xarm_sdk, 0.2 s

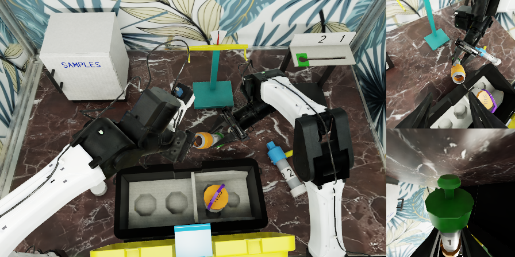R 342 -57 93, -40 81 -43, -86 -49 -15, 32. L 294 24 228, 45 -41 -79, -56 -82 11, 63. Camera -3 -2 843, 45 0 -89, -1 -100 0
right.set_servo_cartesian([342.1, -57.3, 93.4, -161.2, 63.1, -43.1])
right.set_gripper_position(284)
left.set_servo_cartesian([293.6, 24.4, 228.4, 172.4, -37.2, -30.0])
left.set_gripper_position(568)

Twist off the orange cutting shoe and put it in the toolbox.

right.set_servo_cartesian([343.0, -50.6, 109.6, -154.4, 65.4, -37.6])
right.set_gripper_position(139)
left.set_servo_cartesian([293.6, 10.4, 221.5, 172.7, -36.8, -30.5])
left.set_gripper_position(577)
